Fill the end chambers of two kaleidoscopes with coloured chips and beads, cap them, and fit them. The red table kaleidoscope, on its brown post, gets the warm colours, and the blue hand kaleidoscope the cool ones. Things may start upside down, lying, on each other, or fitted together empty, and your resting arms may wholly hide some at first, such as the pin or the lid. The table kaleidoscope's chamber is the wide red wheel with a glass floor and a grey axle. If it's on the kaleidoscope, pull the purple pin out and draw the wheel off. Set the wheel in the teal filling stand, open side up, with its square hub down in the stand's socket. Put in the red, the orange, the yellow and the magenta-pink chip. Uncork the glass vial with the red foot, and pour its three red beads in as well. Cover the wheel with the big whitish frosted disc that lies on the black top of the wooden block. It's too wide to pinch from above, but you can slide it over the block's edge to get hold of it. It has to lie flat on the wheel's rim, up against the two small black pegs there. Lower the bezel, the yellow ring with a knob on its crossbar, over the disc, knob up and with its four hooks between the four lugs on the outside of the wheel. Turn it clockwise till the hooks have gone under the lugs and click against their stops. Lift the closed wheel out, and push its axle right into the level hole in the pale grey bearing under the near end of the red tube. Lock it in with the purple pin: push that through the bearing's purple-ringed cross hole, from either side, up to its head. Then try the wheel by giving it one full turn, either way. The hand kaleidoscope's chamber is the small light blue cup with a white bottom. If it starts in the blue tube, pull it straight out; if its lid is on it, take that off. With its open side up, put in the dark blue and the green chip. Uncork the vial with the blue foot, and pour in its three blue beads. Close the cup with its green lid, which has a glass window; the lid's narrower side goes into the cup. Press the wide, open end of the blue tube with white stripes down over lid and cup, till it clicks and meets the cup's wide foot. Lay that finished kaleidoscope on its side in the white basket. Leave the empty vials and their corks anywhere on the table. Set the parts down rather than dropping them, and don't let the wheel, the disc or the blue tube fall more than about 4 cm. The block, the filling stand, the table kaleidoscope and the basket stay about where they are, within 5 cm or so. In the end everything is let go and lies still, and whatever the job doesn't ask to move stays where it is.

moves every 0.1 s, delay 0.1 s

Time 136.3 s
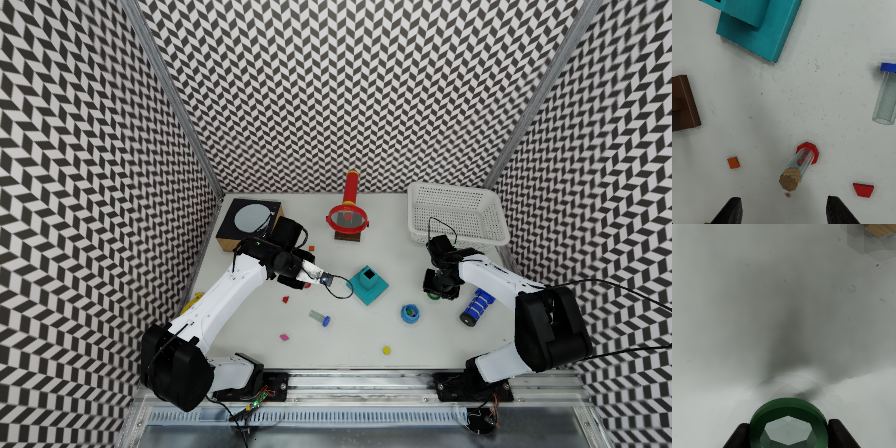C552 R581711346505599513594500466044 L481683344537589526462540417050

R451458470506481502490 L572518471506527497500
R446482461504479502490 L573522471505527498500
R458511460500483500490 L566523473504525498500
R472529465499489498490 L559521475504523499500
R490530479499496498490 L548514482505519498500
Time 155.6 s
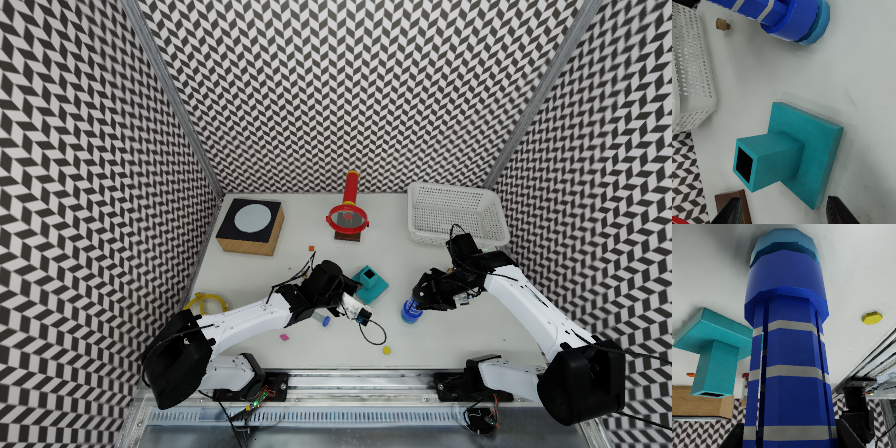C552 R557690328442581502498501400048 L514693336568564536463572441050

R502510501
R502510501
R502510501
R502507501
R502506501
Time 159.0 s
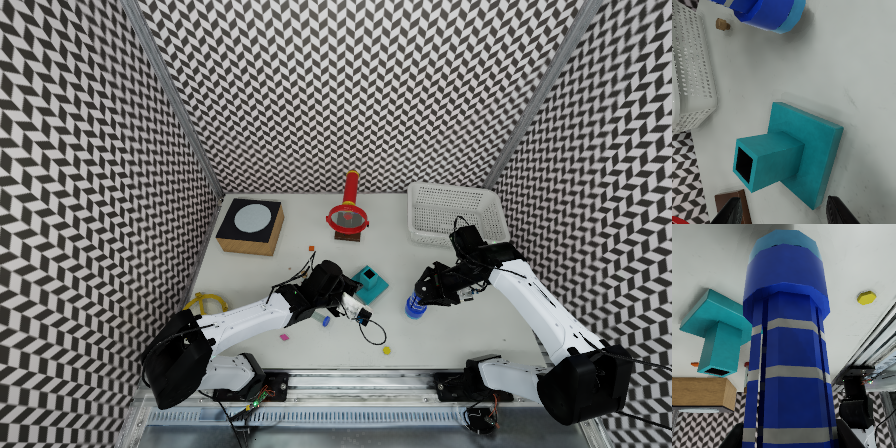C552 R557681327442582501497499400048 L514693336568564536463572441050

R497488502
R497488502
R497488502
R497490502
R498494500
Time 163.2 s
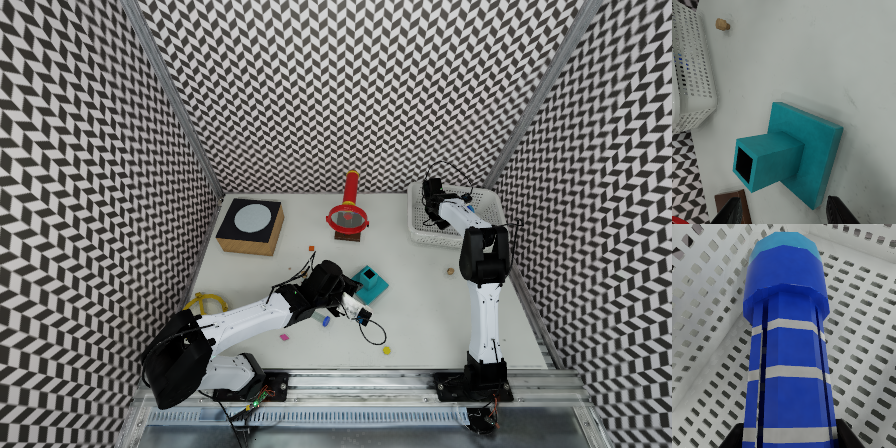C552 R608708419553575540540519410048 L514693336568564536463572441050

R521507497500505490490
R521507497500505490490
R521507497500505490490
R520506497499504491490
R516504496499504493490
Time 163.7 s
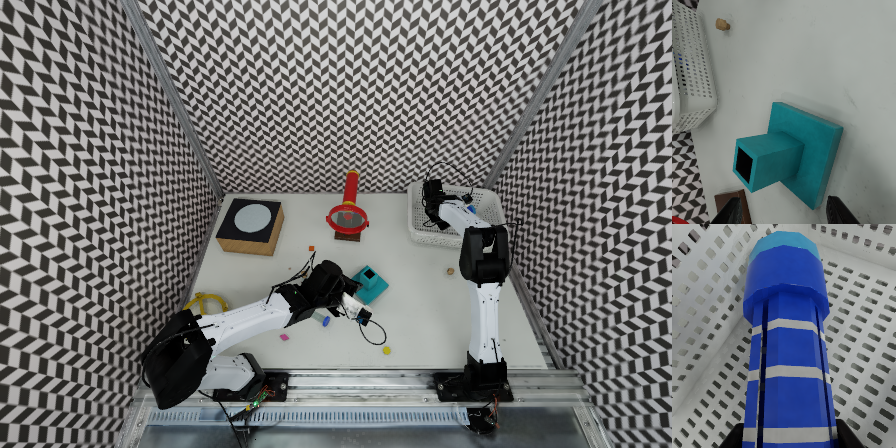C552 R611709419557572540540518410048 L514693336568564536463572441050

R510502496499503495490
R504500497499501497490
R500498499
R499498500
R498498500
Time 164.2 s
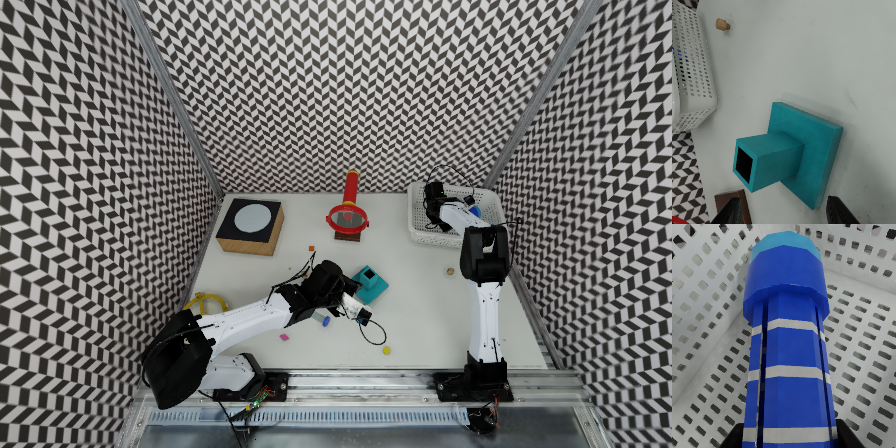C552 R614710418561570537538515409048 L514693336568564536463572441050

R498498500
R499498500
R498498500
R499498500
R499498500
R499498500
R499498500
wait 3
R500498500
R500498500
R500498500500500500514 L498491515507496500500
R499498500500500500505 L496482530514493499500
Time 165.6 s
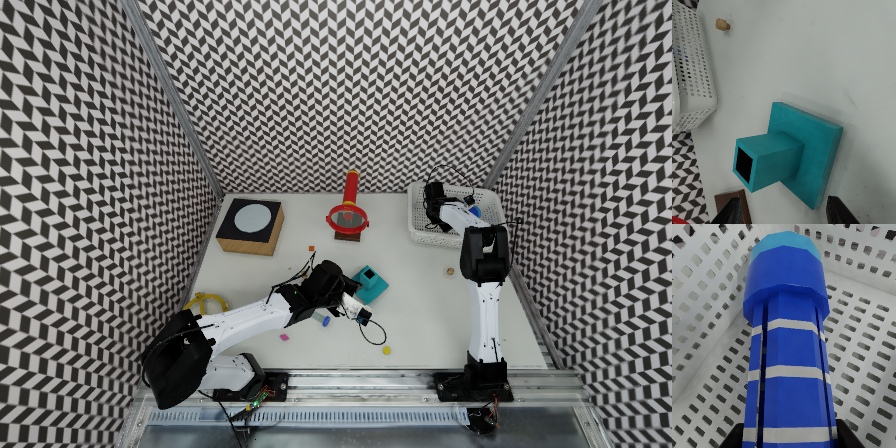C552 R614710418561570537538515409048 L514693336568564536463572441050

L494468549525490500500
L494456563532489500500
L494446572537487500500
L494438575540487499500
R499499501500500501512 L493437574541488500500
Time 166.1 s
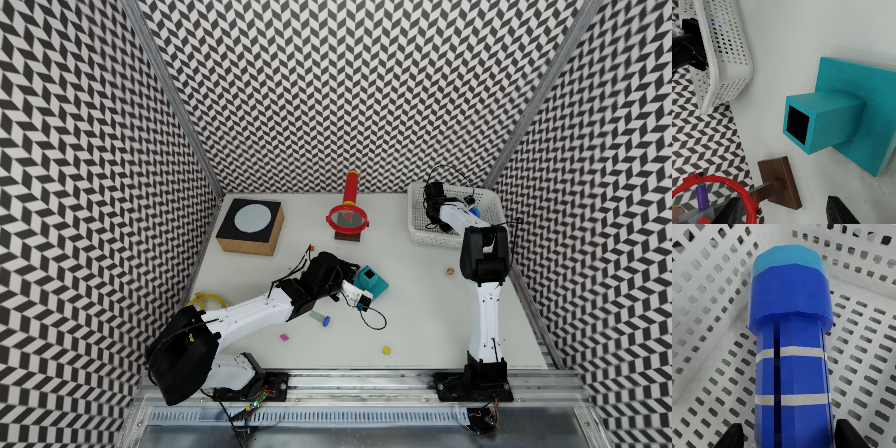C552 R614710418562569537538514409053 L512686352562554557465584458050

R499500501500500501512 L491439572541488501500
R499500501500500501508 L491443566538488502500
R498499501 L491446559535489502500
R497494498499500501500 L492451548530491501500
R495490494498500501500 L492456541525492500500
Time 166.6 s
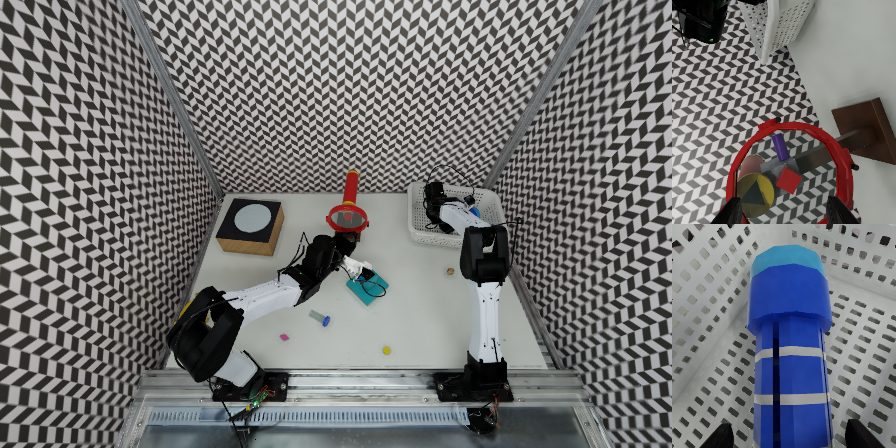C552 R614710418562569536538514409065 L510673376552528580463592492050

R492479492 L494463530519494500500
R489468491 L495468523515495499500
R486456493 L496473515511496499500
R486450495 L495478512509496498500
R488453494 L495481510507496498500
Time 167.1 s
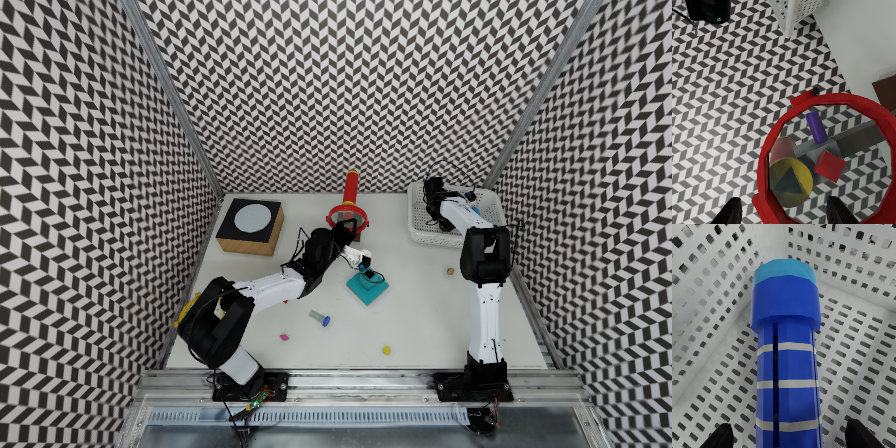C552 R612702416562570535538512408065 L510668382551519584461592503050

R490461493501500500500 L495482510506496497500
R493472492 L495484509505496497500
R494478492500500500500 L495484509504496498500
R495483494 L496486507504497498500
R496485496 L498490505503498498500
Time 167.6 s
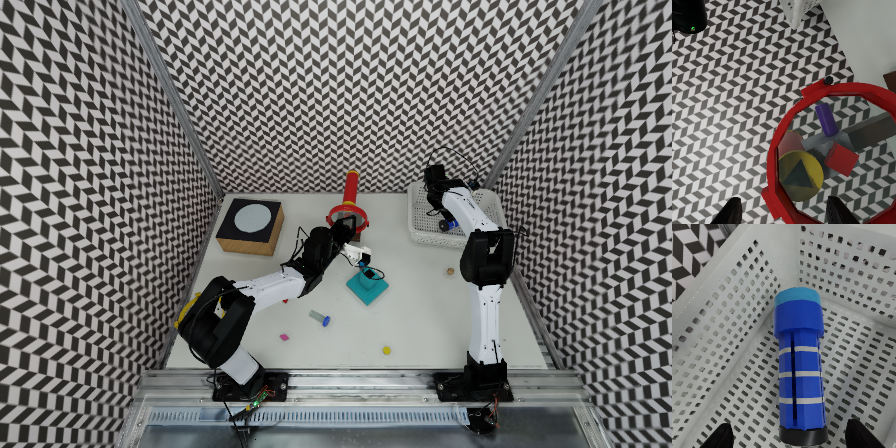C552 R609690415561570537539514409065 L509665384549515586462592506050

R496488498 L499496502
R496490499
R497494498
R497494498
R497494499
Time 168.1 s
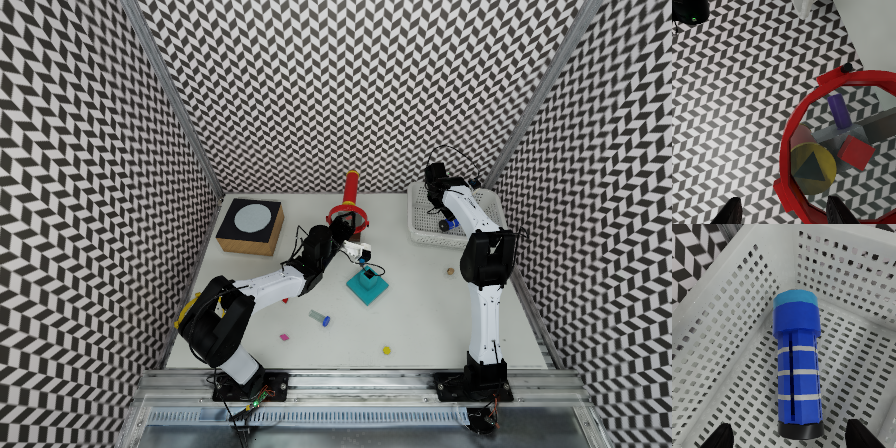C552 R609688415561570536538514409065 L509663384548512587463593507050

R497494499
R498494499
R499494500
R501496499
R501498500
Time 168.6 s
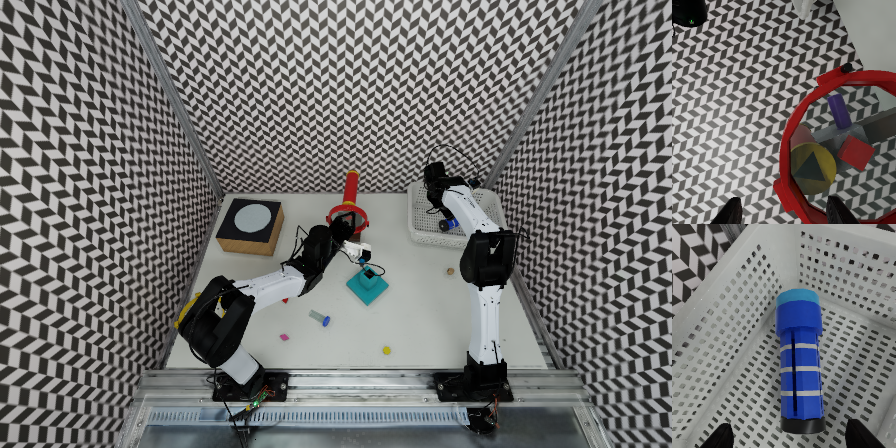C552 R608687415561570537539515409065 L509663384548513587463593507050

hold
hold
hold
L503501505
L507502510
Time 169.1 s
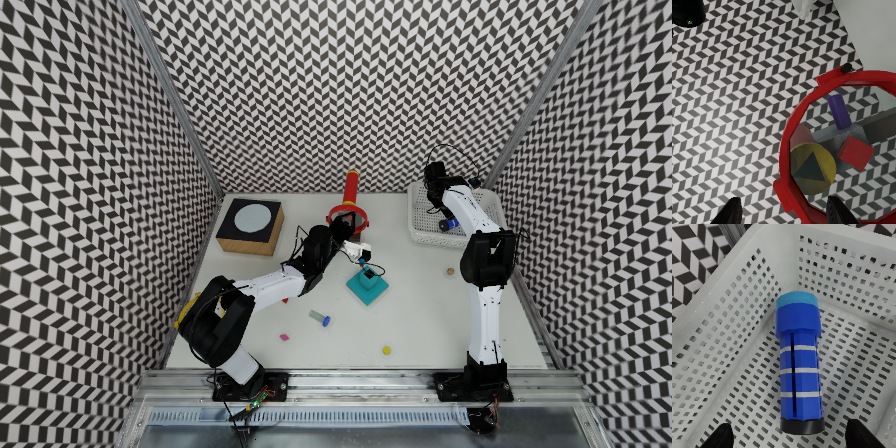C552 R608686415561570537538515409065 L509664384548513587463593507050

L512502518
L514502523
R500502500 L511500520
R500502500 L507500515
R500502500 L504498509
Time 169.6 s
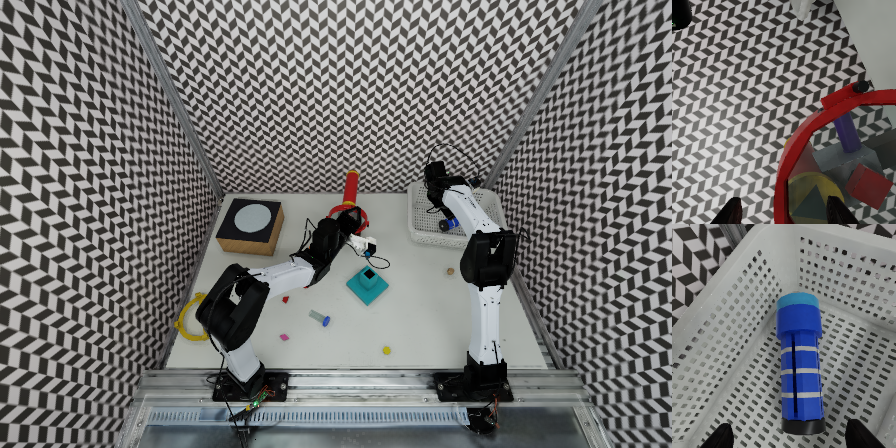C552 R608686415561570538538515409065 L513665392547513587462592506050

R500502500 L503498506
R500502500 L502499503
R500502500 L502500501
R500502500 L501500501
R500502500
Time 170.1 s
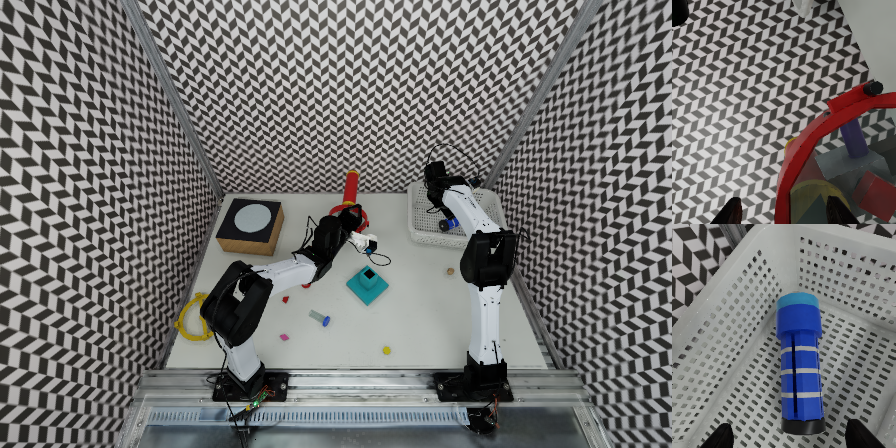C552 R608686415561570538538515409065 L514665394547513587463593506050

R500502500
R500502500 L501499500
R500502500 L502499500500501500460
R500502500 L502499500500501500460
R500502500 L501500500500501500467
L500500499499501500489
L500501499499500500493
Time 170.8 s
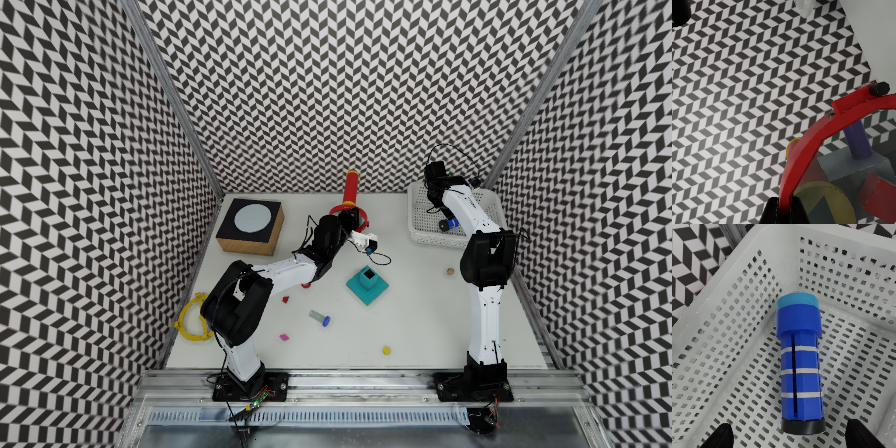C552 R608686415561570538538515409065 L514665394548513587463593507007

L500501499499500500493
L500501499499500500493
hold
R500502500
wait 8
R488497509507492502500
R476492519513483504500
R459487513514468503495
R446471511516457502495
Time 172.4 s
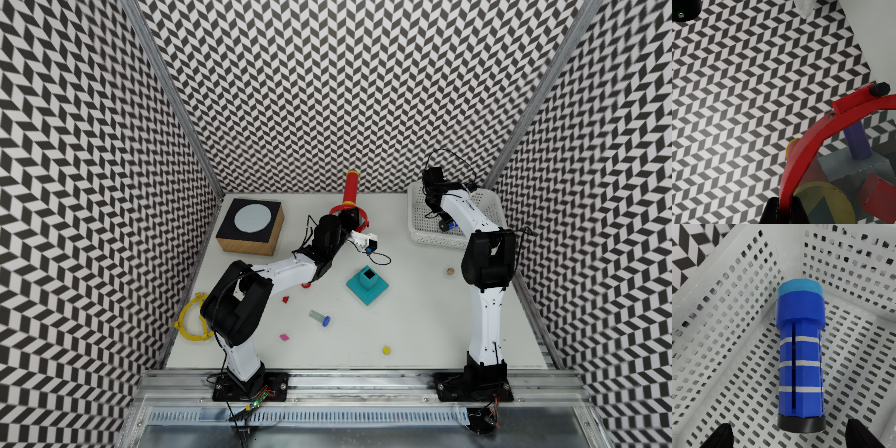C552 R606692415558570541545515412064 L514665394548513587463593507007

R439459508517449501493
R436454512519446501495
R435461511518444500493
R435469507516443499495
R434473503515443499494
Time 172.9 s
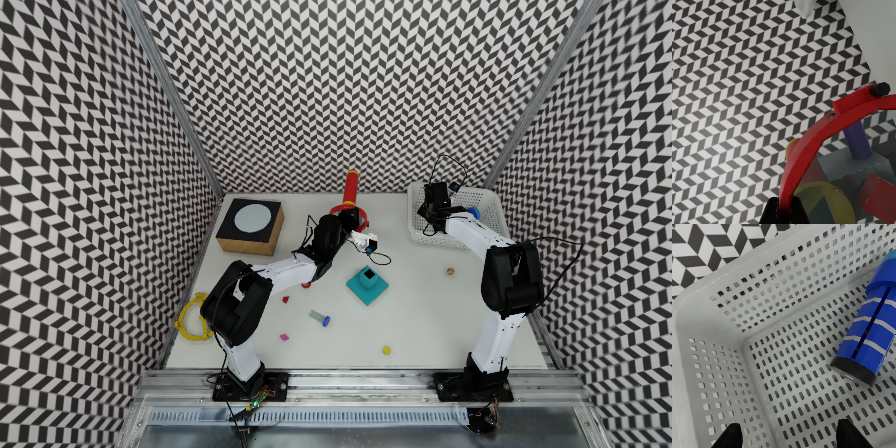C552 R587688412524566571584523451054 L514665394548513587463593506007

R433471500515442499500
R433468496516442500494
R434467493516442500500
R436469489515443501494
R437472486515443501495
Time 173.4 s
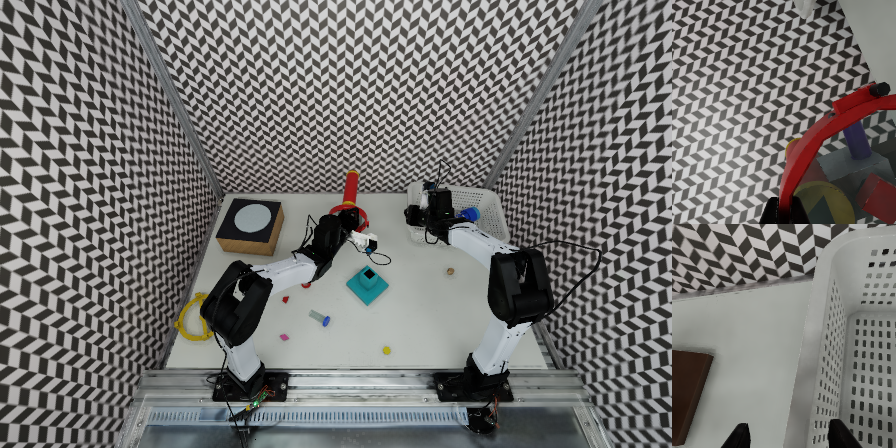C552 R563687410470561574595524519044 L514665394548513587463593506007

R440474484514443502493
R441476484512444503500
R443482483510444503494
R445488480508445502500
R449489480508449502495
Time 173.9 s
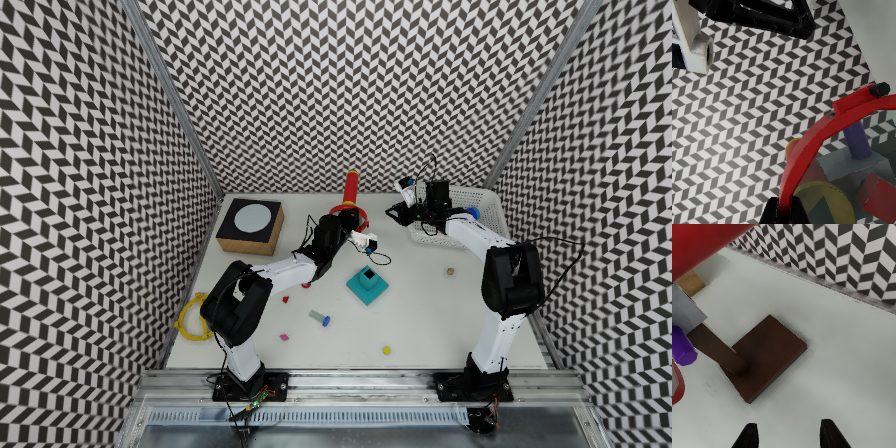C552 R543680409431553549566519573034 L514665394548513587463593506007

R454489480509453502500
R460489480509460503500
R466489482508465503500
R476491484506474503500
R483492487505480504500
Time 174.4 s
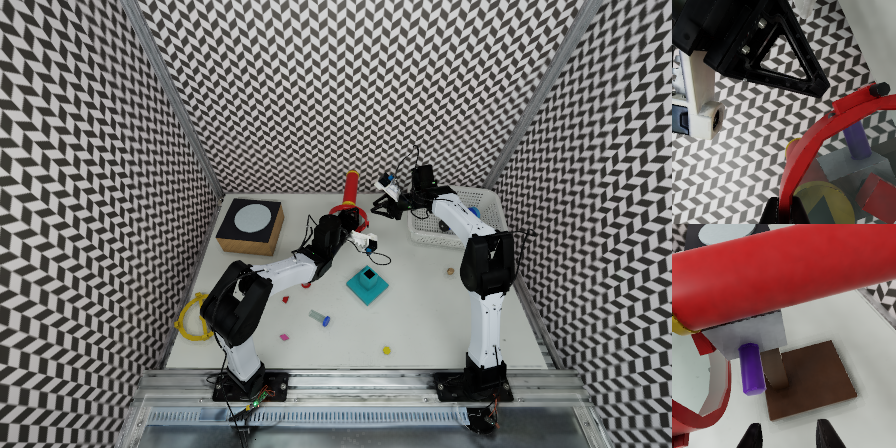C552 R530677409417551524532508594032 L514665394548513587463593506007

R489495486502486504500
R492495488500490505500
R493495490500493505500
R494494492500494505500
R494494492499494506500
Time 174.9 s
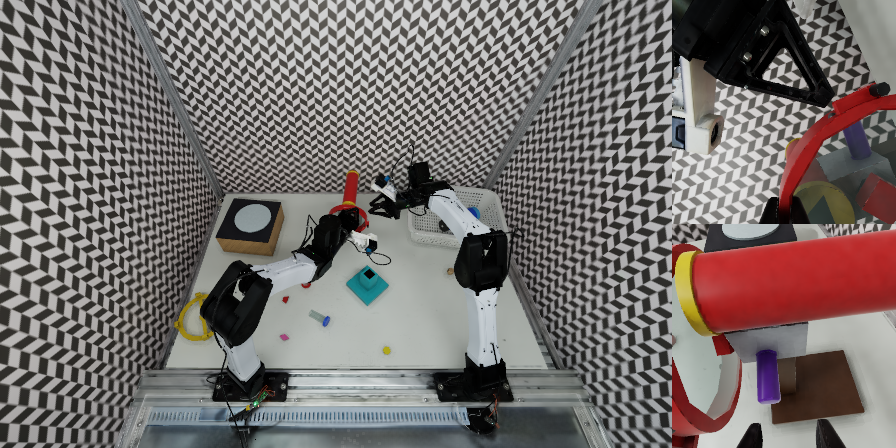C552 R528677407416551517523505597032 L514665394548513587463593506007

R494494493499494506500
R494494494499495505500
R496495496500497504500
R497497497500498502500
R498498499
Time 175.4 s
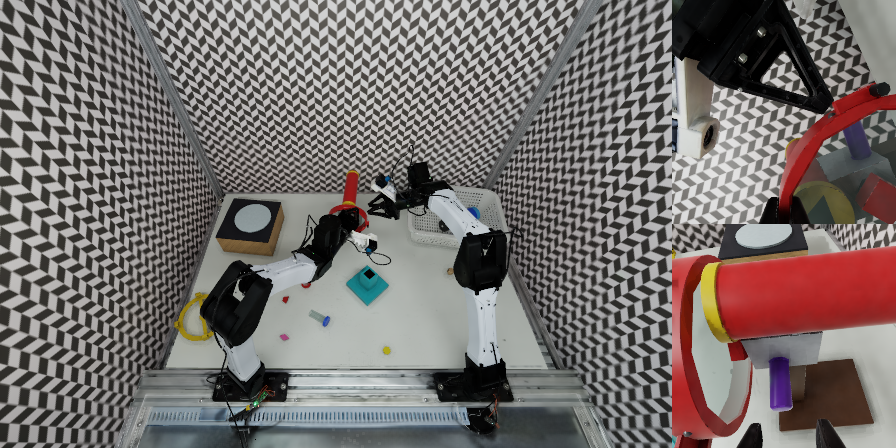C552 R526676405413548513518507598032 L514665394548513587463593506007

hold
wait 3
R497502501
R493505502500499500500
R489508502
R487509503500498500500
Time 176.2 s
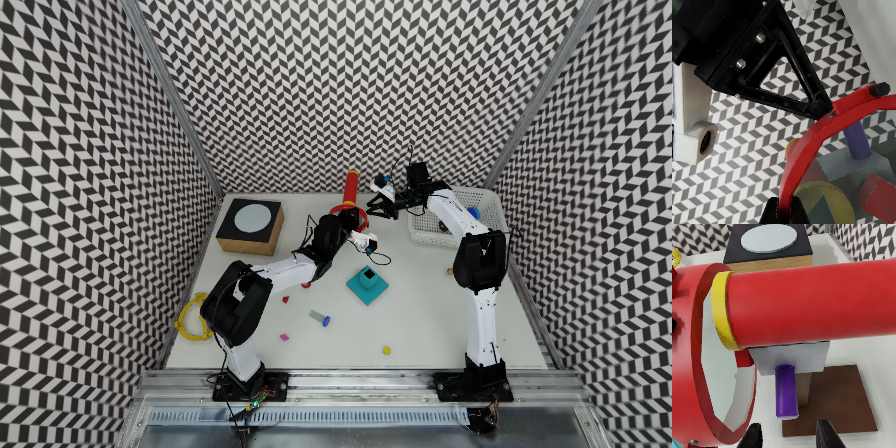C552 R524676405412547511516506598032 L514665394548513587463593506007

R488509503
R488507504500498500500
R489506503
R489506503500498500500
R493505501
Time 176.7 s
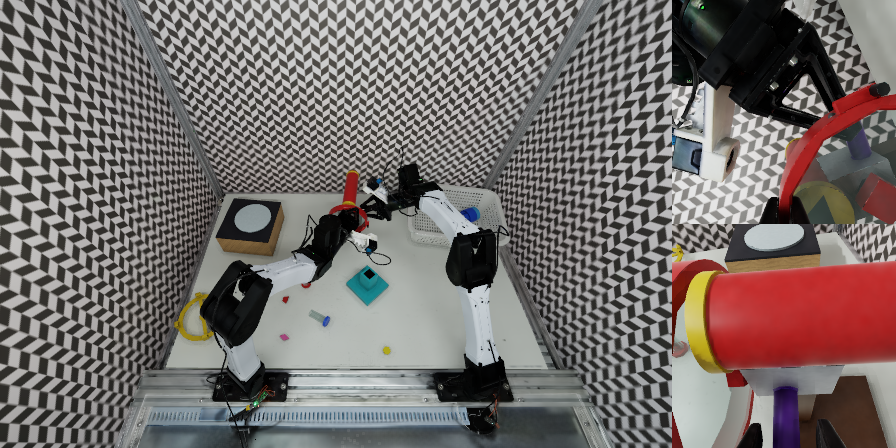C552 R520679406412547509513506599032 L514665394548513587463593506007

R496503502
R500502500
hold
hold
hold
R501501500500501500468
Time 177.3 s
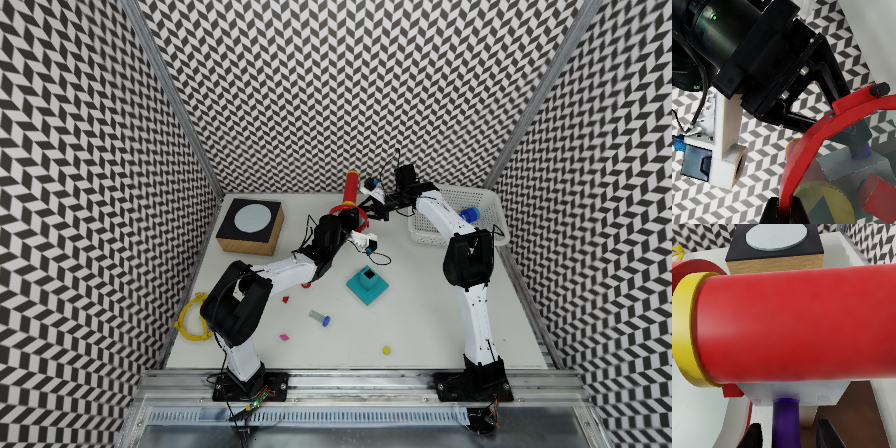C552 R518680406412547508512507599032 L514665394548513587463593506007

R501501500500501500468
R501501500500501500486
R501501501500501499486
R501501501500501499486
hold
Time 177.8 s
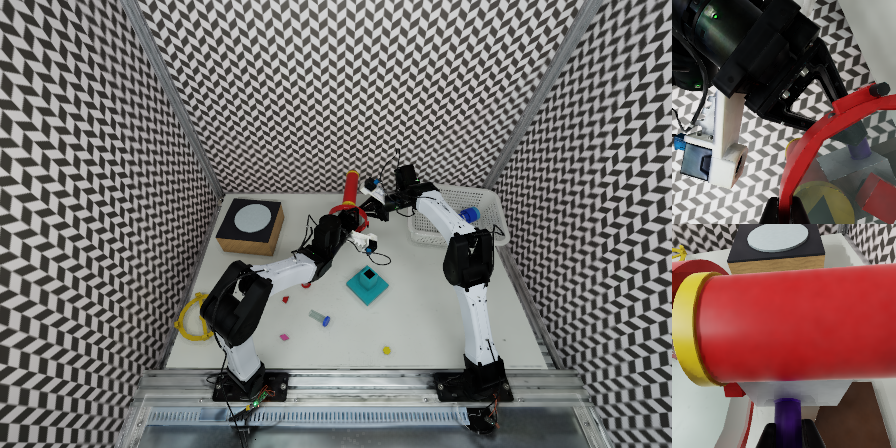C552 R518680406412546507511507599015 L514665394548513587463593506007

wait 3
R504501501501501499508
R506501502
R508501501
R510501501
R510501500
R512501499
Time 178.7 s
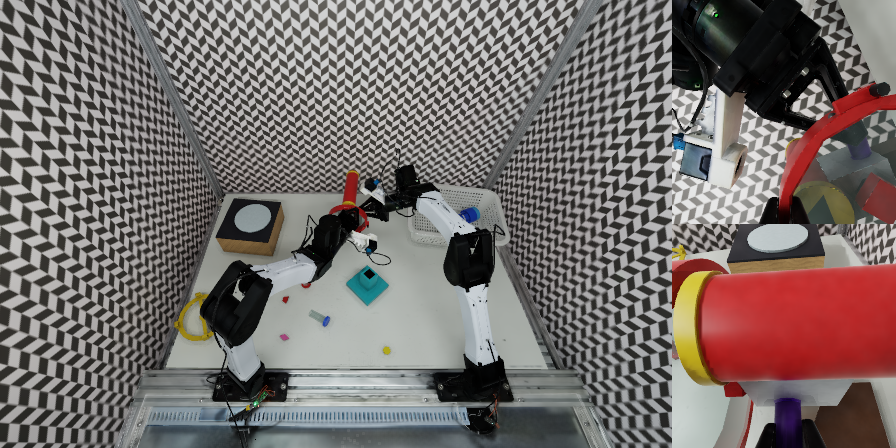C552 R518680406411546507511506599015 L514665394548513587463593506007

R514501499501501498500
R515501499
R517501499
R519501499
R518501499
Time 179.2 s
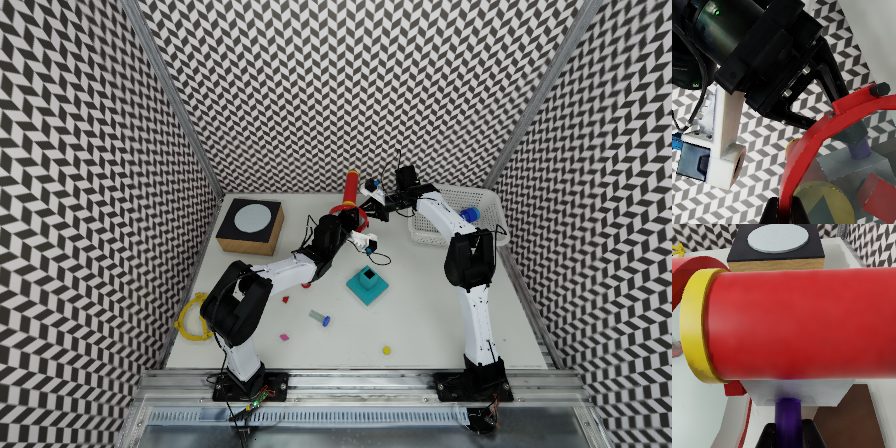C552 R518680406411546508511503599015 L514665394548513587463593506007

R518500499
R518501499498502498500
R517501499498502498500
R517501499497502498500
R517500499497502498500
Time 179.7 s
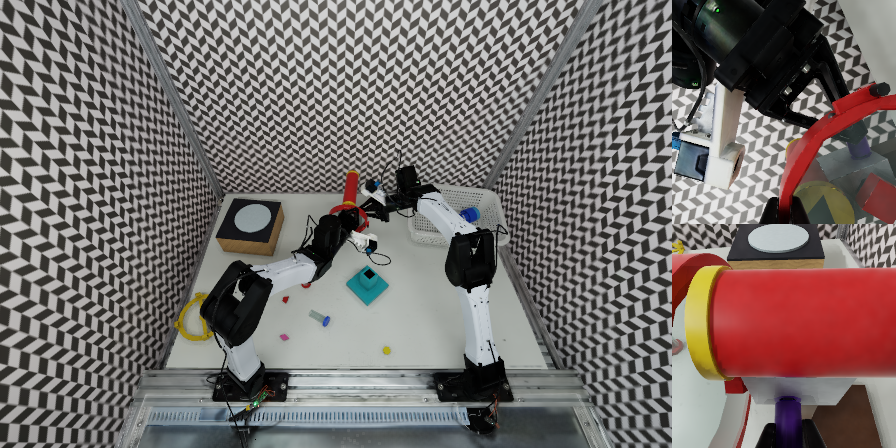C552 R518680406411545509510501599015 L514665394548513587463593506007

R517500499497502498500
R516501499497502498500
R510500500
hold
R495500501
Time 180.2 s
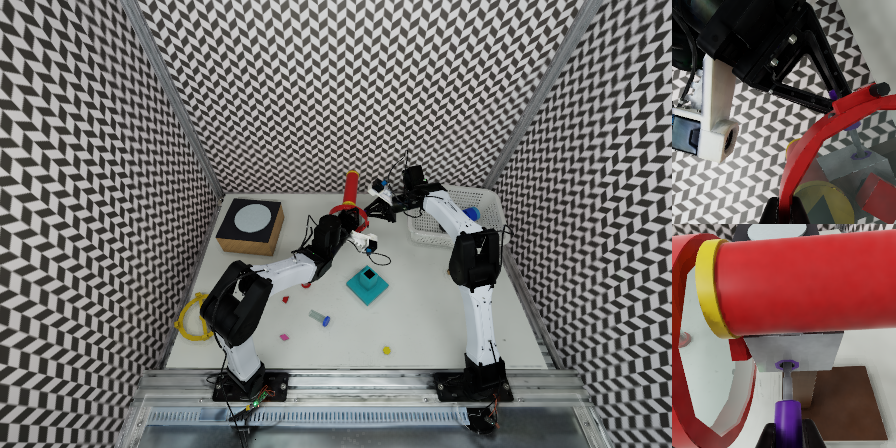C552 R524680405412547508512506599015 L514665394548513587463593506007

R495499501
R495500501
R496500501
R497499502
R498499503
R498499502
R498500502
R498500502
R499500502
R500500502
hold
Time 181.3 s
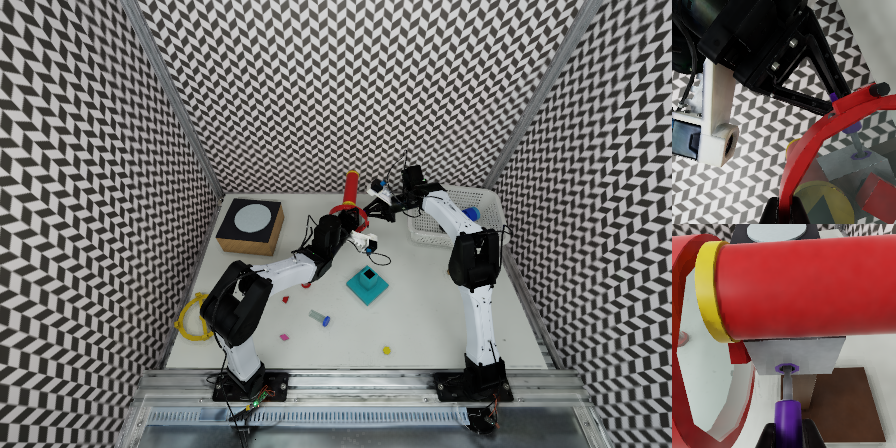C552 R523680405412547508512504599015 L514665394548513587463593506007

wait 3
R503500501501500501490
R505500501
R507500499
R510500499502500500490
R512500498
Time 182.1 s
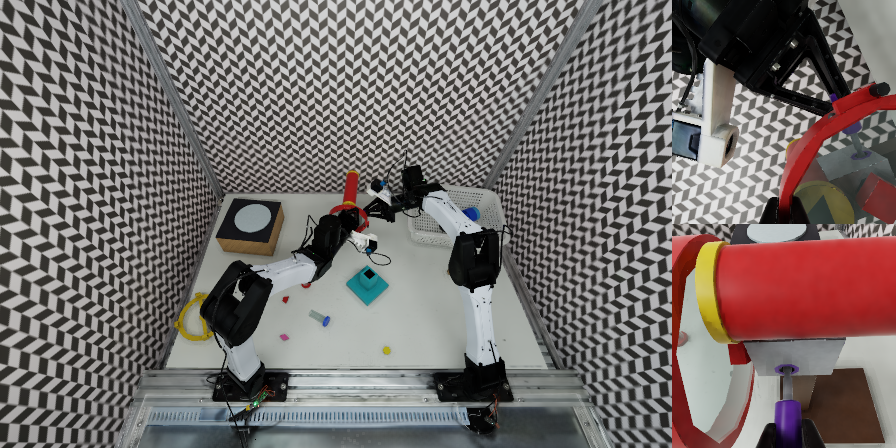C552 R523680405412547509512503599015 L514665394548513587463593506007

R514500497
R523500497502500500490
R530500495503500500490
R544500493507500499490
R554499491510500499490
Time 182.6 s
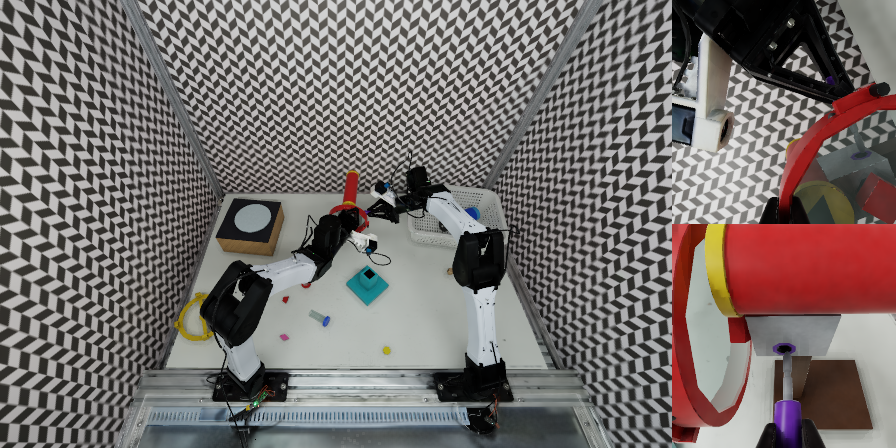C552 R531683406414550513514498599015 L514665394548513587463593506007

R554489480512498501490
R550479472514496502490
R537471452509496502490
R526467437504497503490
R517471423499498504490
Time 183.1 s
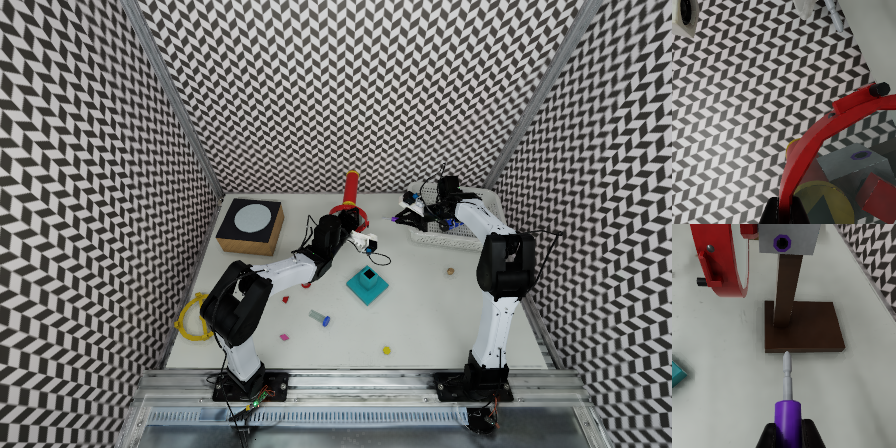C552 R553683396419554522518488598014 L514665394548513587463593506007

R514476420497499504490
R512495427497500504490
R514512435496501504490
R511536446495500504490
R508551455496500504490
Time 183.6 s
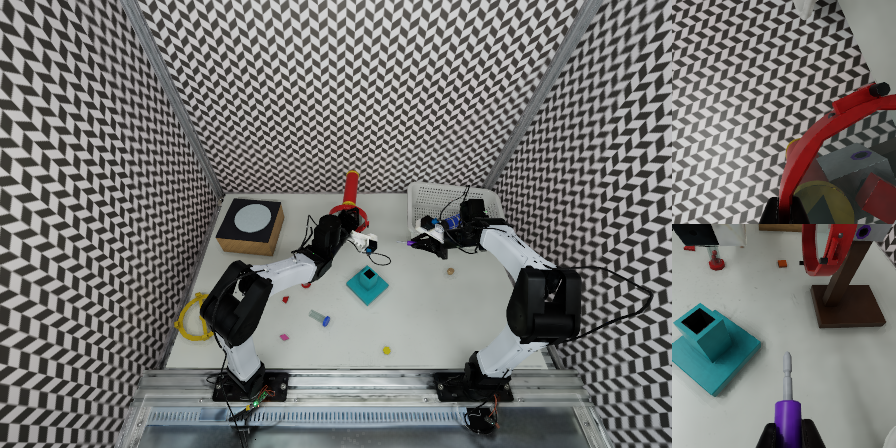C552 R560684369421557523522491597015 L514665394548513587463593506007

R506559460497499505490
R506560462499500505490
R503551472500499505490
R500546480500499506490
R497534489500498506490
